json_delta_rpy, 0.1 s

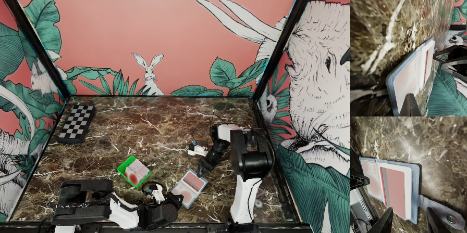R 241 -202 30, -39 43 -81, 62 -53 -58, 45. L 135 -106 18, 62 -59 -52, 39 -35 85, 0. Camera -128 -75 881, 63 -1 -77, 0 -100 1

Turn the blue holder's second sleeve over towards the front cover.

{"right": {"position": {"x": 1.5, "y": -1.0, "z": -1.4}, "rotation": {"roll": 2.0, "pitch": 2.4, "yaw": 0.0}}}
